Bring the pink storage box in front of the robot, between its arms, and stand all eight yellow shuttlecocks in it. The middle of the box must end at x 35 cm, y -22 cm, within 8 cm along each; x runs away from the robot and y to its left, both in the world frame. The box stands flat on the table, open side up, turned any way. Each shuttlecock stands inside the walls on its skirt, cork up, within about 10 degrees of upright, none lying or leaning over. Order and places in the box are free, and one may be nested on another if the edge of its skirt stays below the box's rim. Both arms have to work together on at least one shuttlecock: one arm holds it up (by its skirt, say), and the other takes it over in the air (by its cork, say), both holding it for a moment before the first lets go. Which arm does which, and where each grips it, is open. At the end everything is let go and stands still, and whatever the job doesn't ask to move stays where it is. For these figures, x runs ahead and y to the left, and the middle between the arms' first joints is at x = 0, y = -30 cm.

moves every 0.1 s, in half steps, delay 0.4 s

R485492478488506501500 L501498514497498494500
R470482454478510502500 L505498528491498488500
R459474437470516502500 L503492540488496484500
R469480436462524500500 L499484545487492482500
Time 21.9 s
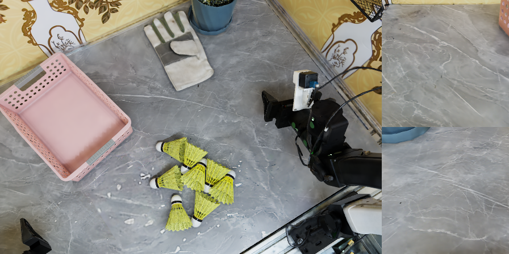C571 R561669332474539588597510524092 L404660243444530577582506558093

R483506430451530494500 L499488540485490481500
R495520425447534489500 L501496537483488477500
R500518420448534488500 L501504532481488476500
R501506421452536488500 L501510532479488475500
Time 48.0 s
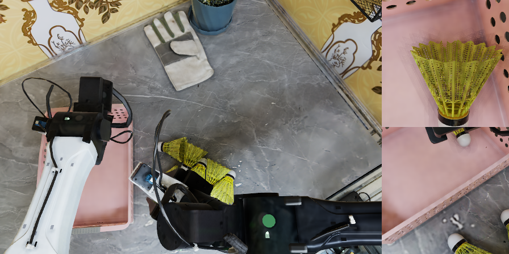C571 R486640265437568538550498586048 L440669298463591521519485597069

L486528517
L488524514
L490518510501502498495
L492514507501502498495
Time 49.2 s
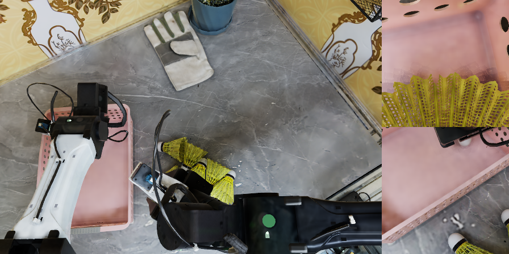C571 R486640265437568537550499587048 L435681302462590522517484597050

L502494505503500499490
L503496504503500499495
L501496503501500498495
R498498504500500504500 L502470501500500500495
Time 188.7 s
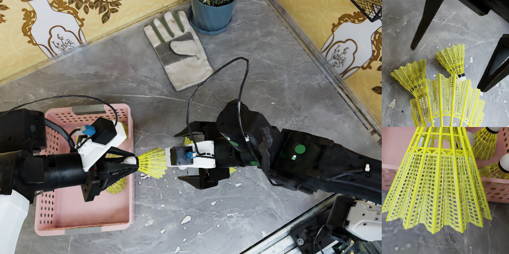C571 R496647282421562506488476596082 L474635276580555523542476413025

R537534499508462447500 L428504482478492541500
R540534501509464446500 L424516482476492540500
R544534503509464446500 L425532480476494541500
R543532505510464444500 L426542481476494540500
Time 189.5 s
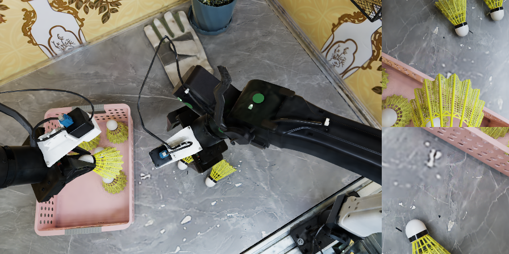C571 R497649288454589495448477582082 L456629274551583523554490416025

R543524487502476458495 L451530494486498526500
R535520494503476461500 L451530494488498527500
R532520490499482468500 L462522495490498519500
R536520488498484470500 L466520495491496518500
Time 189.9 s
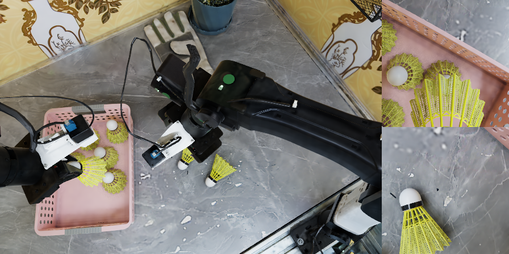C571 R498650292473596497433484572081 L447635273535592517556494417025

R534518487497486471500 L470520497490496515500
R529516488497486471500 L470522497490498515500
R527518487496486473500 L472524497489498512500
R527518487496486473500 L472522497491498513500
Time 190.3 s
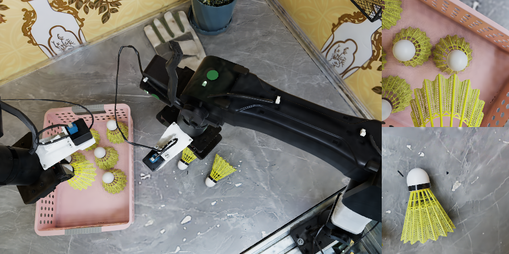C571 R499651294483599499426488567078 L443637272526596514556497417025

R530518487496486473500 L472520497491498513500
R527516487495486475500 L475518496492498511500
R528516486494490477500 L480518499492496507500
R527516483494492481500 L485516499493496505500
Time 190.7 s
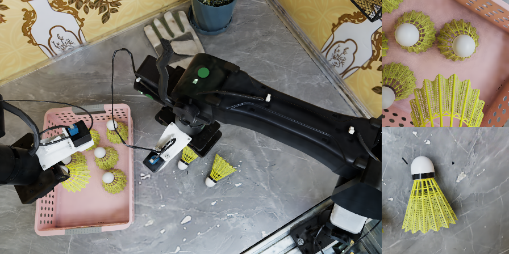C571 R500651295491600501422492562078 L440639272519598511556498417025

R526516482493494483500 L489514499494496503500
R524514481492494485500 L489512499495496502500
R524514481492496485500 L491512500495496502500
R520514484493496487500 L492512498495498502500
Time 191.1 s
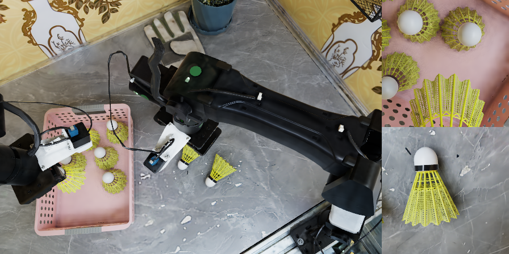C571 R500651296495600502420495560078 L438640271515598509556499417025

R515510490496498491500 L494508499
R510506494497498494500 L496500498
R506506497
R504506497 L499496502
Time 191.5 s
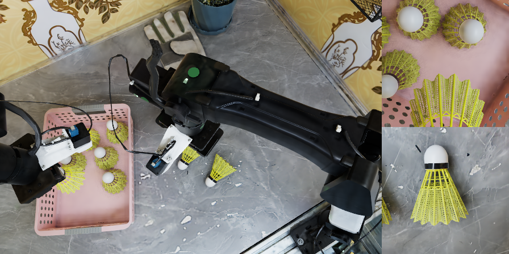C571 R502652294499600501419499558078 L437642271514599508556498417025

L499496502
L499496502
hold
hold
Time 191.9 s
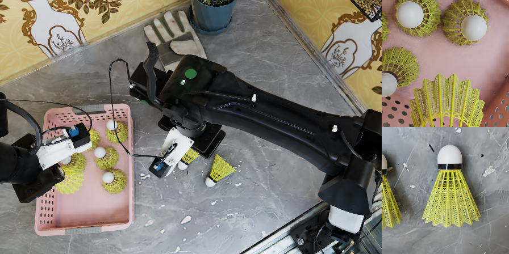C571 R503653293502600499418502558078 L437642271514599507556498417024

hold
hold
hold
hold
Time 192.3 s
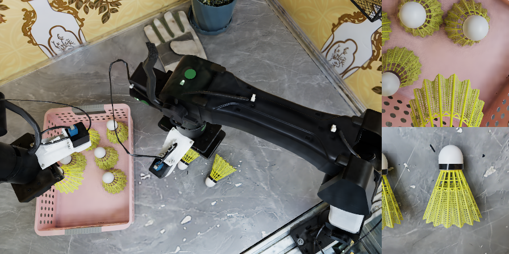C571 R503653293502600499418503558078 L437642272514599508556499417024

hold
R502524510 L503526499502500496500
R506550519501498503500 L504552497503500495500
R507570524501496503505 L505574496504500493500
R501570532502494508505 L504568505513500493500
R494564537505496512500 L503550515520502497500
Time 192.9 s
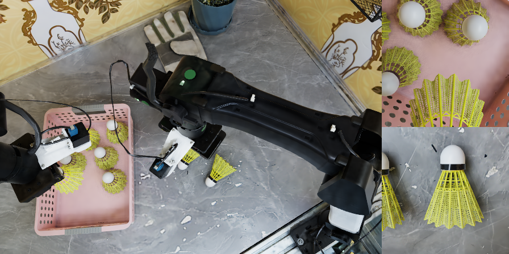C571 R504654293503600499418503558078 L437642271514599507556498417024

R489560533505498512500 L503536520523502499500
R486548526505498512500 L504522522521502500500
R484542521504498509500 L504514518519502499500
R487538520502500508500 L505508516516502500500
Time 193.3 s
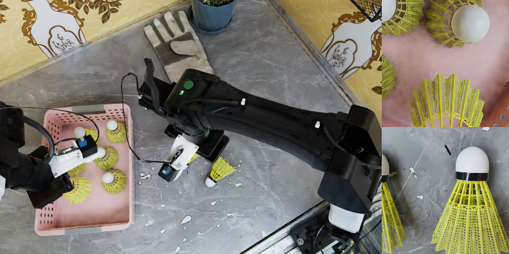C571 R507667294507600497417507555082 L437659268517599501557491419024

R491536518502502505500 L506510510514502499500
R494530515 L505502507512502499500
R493524512 L506500506512502499500
R495522513 L506498506510504498500
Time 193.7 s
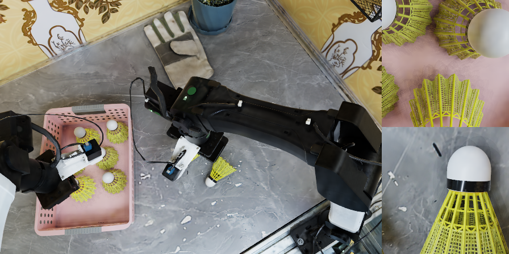C571 R507673295504600498416504554082 L437665270517598505558494418024

R496522512 L506502501510504498500
R499520511 L506496501508502498500
R500520509 L506500501508502498500
R500520509 L505498503508502498500
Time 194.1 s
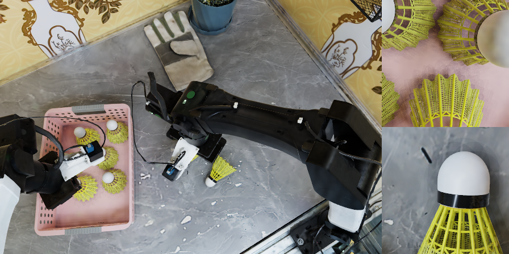C571 R506677296503600499416503554082 L436668270516598506558496418024

R500516509 L507498499508502498500
R500512509 L507496499506502497500
R500508509 L507496499505502498500
R500508509 L507496499505502498500
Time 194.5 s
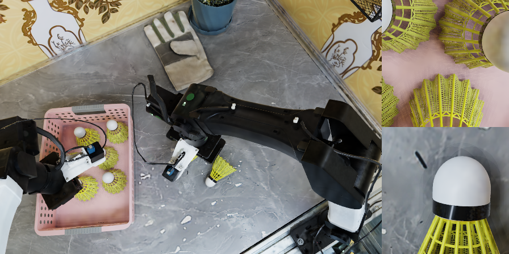C571 R506679296502600499416502554082 L437669270516598507558496418024

R501508507 L507496499505502498500
R501506507 L507496499505504498500
R501506507 L506496501505504498500
R502504505 L506496501
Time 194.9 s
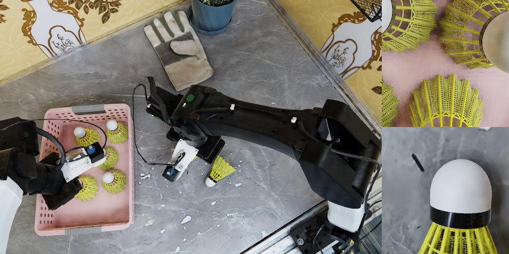C571 R506680296502600499416502554082 L437670270516598507558496418024

L506496501
L504496500
L504496500
L503496499
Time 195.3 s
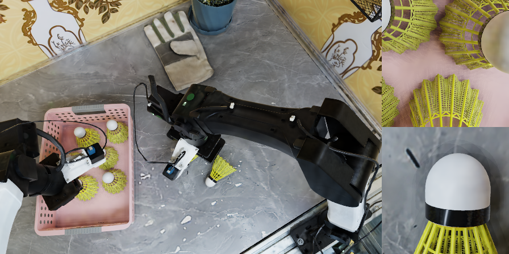C571 R506681297502600499416502555082 L437670270516598509557498418024

hold
hold
hold
hold
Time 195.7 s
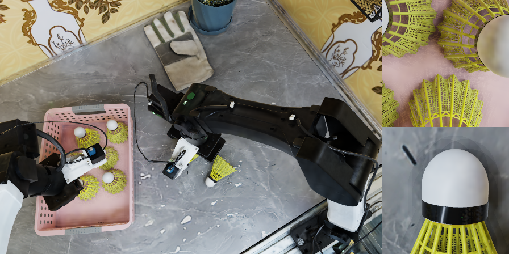C571 R506681297502600499416502555082 L437670270517598509557498418024

hold
hold
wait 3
R498498499502498501495 L497500501500498500522
R498498499502498501495 L497500501500498500522
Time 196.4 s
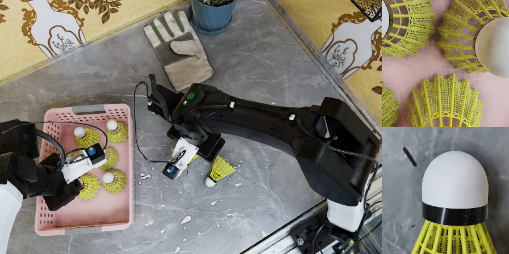C571 R506681297502600499416502555082 L437669270517598510556498417024

R498472499502498501490 L496478500500498500514
R498444499500500500490 L494456499
R498420499496500503490 L496434500510500490500
R498404499492502507490 L496422503521500482500
R503406495479504514490 L506420497528502474500
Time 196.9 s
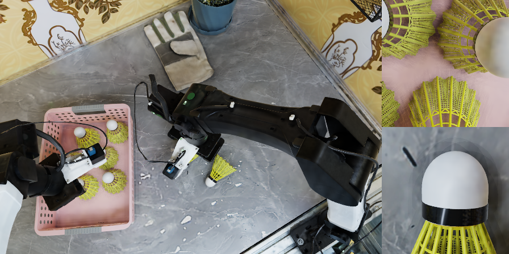C571 R506681297502600499416502554075 L437669270518598510556498417045

R507410490467506519490 L521426500529502470500
R501412485460506524490 L541438499529506468500
R492414477455506526495 L555452500528506465500
R478420465452504526495 L560458503529506463500
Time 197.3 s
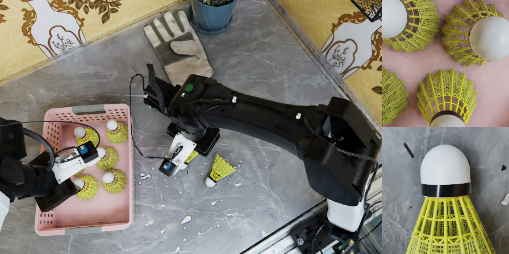C571 R504674298501600496416503555063 L436661270521596516557501418045

R468432458450504525495 L561458510531504464500
R463456451447504523505 L560452514533502463500
R459470449445506523500 L561450517535502464500
R456472451445508523500 L563450518535502464500
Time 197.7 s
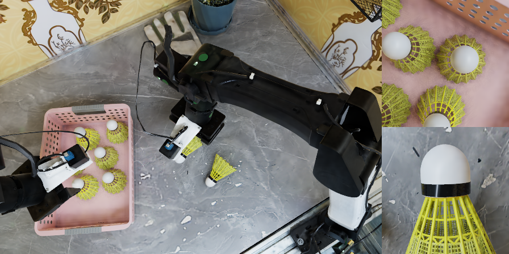C571 R503661299486597478419502559062 L443650268536589529556505417045

R449468455446508525500 L562448520536502463500
R462468466460506519500 L546460520527502471500
R465470468463506519500 L541460520526502473500
R468468471465506518500 L539462521524502477500
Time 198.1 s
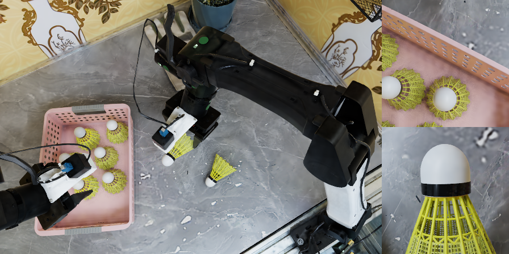C571 R497658294475587456420507560062 L451644268548577542556509418045

R466470475465506518500 L542466516522502476500
R474476481473506513500 L530470516518502480500
R477478483475506512500 L524472515517500482500
R481476485478506511500 L521476516515500485500
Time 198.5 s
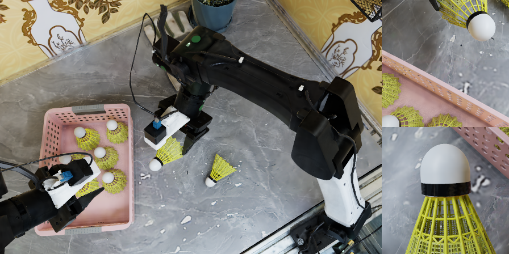C571 R491656290466575443421511560062 L457640268557565550557512419045

R481478485478506511500 L523478512515502485500
R482482488479504509500 L523474512514502487500
R482484488480504507500 L520476513514502487500
R481484490480504507500 L519478510514502487500
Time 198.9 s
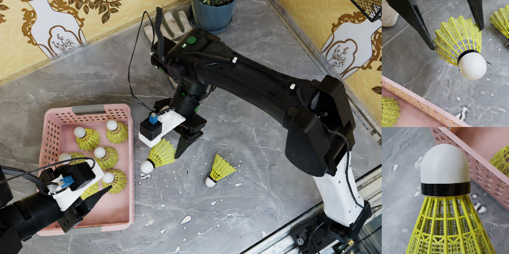C571 R488654288461567436421512561062 L461637269561558554558514420045

R483480489482504508500 L518480509512502486500
R487480491486504506500 L512482511510502490500
R490482493491504504500 L509484512506502492500
R492484494492502502500 L506488510506502494500
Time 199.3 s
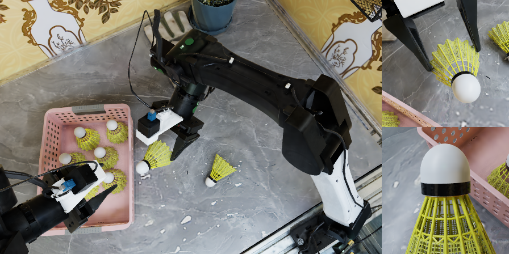C571 R486654287459561433422514561062 L464635269563553557558515420045

R494486494492502502500 L506490510505502496500
R494486494495502502500 L504492509505502496500
R494488494495502502500 L504492509505502496500
R496490495 L503494506
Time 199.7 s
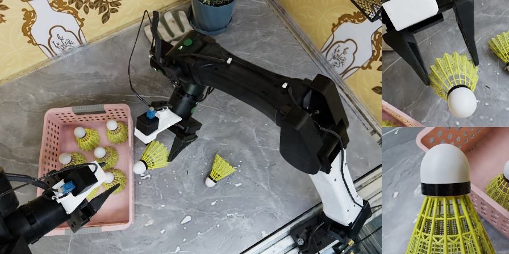C571 R485653286456558431422514561062 L465634269565549558559515421045

R496492498 L502498505
R498494499 L503502504
L501504503
L499506502
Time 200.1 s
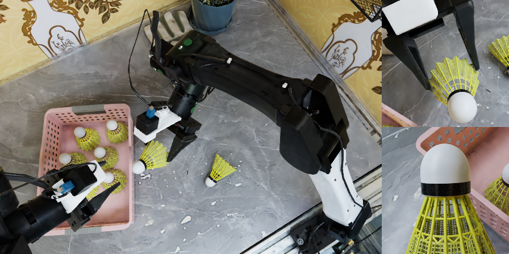C571 R484652286455556430422514561062 L465633270566547559559516421045

L497506501
L497506501
L499506502
L500504500
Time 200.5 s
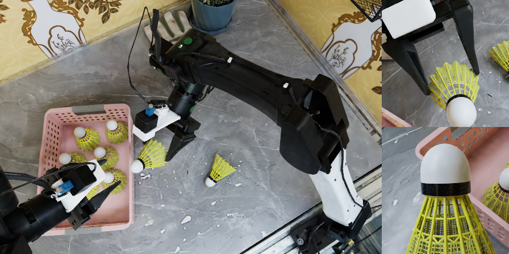C571 R484651286455555430422514561062 L466632271566546559558517421045

hold
hold
hold
L512522499502496501500
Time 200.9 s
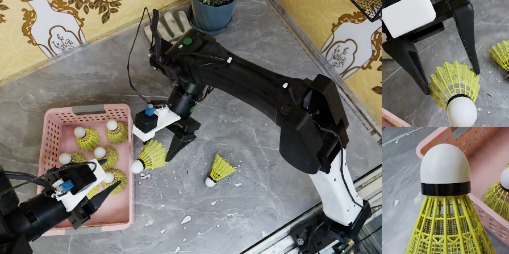C571 R484652286455555430423515561062 L466632271567546558558516421045

L524540502504492500500
L522538501504492502500
L517518514512488504500
L512496529518488505500
L509496525515488506500
L509496525513490505500
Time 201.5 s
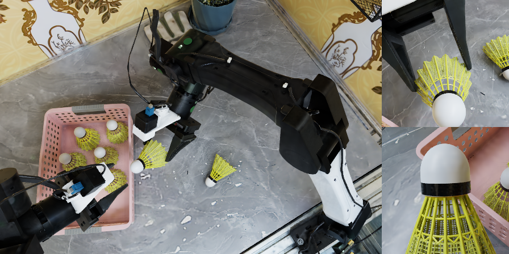C571 R484652286455555430423515561062 L469639269568547557558512420045

L505496528511490506500
L501498523509492505500
L502502522505494503500
L500506521504494502500
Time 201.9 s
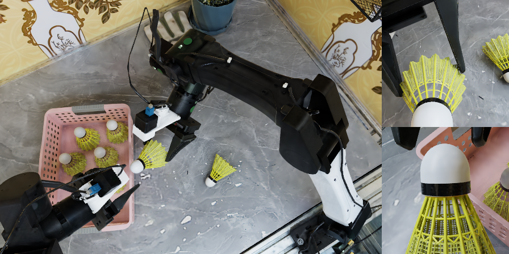C571 R484652286455555430423515561062 L473642271566546559560515422045

L503508520503494504500
L503508520503494504500
L505506521503494504500
L503506520503494504500
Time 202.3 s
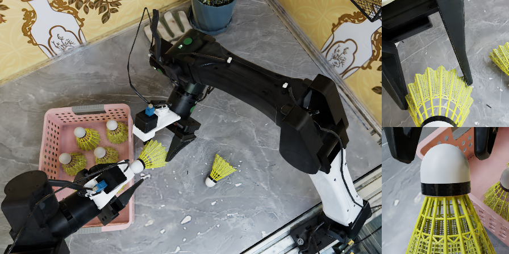C571 R484652286455555430423515561062 L475642273565545561561517423045

L499502518505494503500
L495498513505494503500
L493496512505494503500
L495498509503496504500
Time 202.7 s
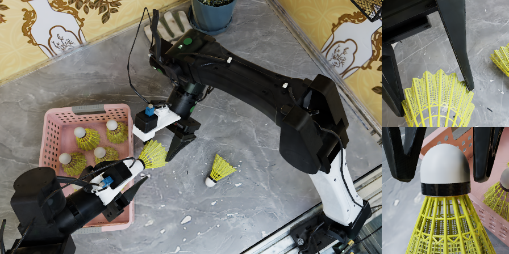C571 R484652286455555430423515561062 L476644275565545561561517423045

L494500508503496504500
L494500508503496504500
L496500507
L497500505
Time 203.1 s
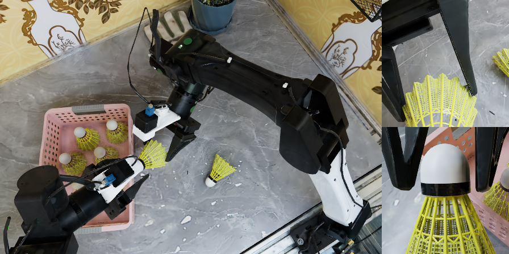C571 R484652286455555430423515561062 L477644276565545562562517423045

L498500504
hold
hold
hold
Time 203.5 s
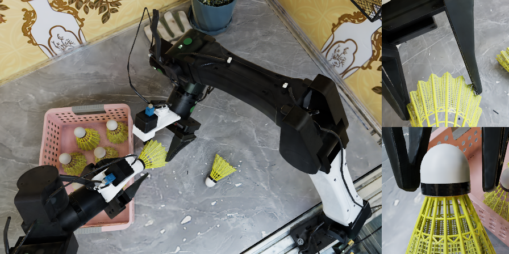C571 R484652286455555430423515561062 L476644276563545563562518424045

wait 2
L502500496
L502500496500500500495
L502500496500500500495
L501500498500500500490
L502500496500500500490
L502500496500500500490
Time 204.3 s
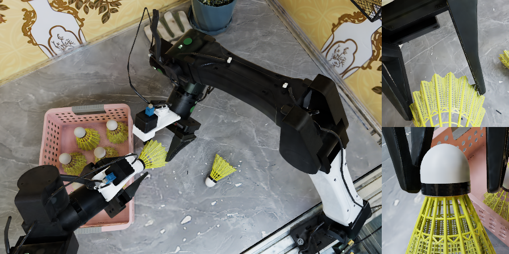C571 R484652286455555430423515561062 L476644277563545563563519424044

L501500498500500500490
L501500498500500500490
L501498498500500500490
L500498500500500500490
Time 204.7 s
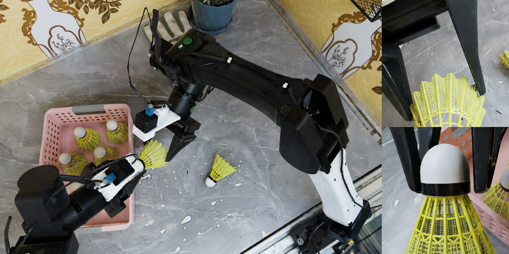C571 R484652286455555430423515561062 L476644277563545563563519424031

L500498500500500500495
L500498500500500500495
R500500500500500500521 L500498500500500500495
R500500500498500499521 L500498500500500500505
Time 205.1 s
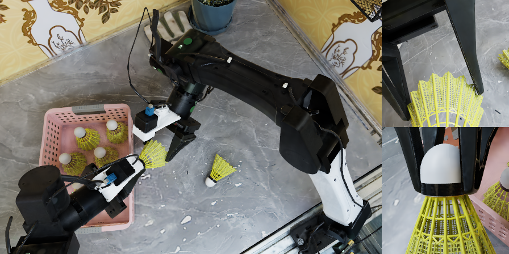C571 R484652286455555430423515562062 L476644276563545563563519424025

R502500501498500499513
hold
hold
R498496499
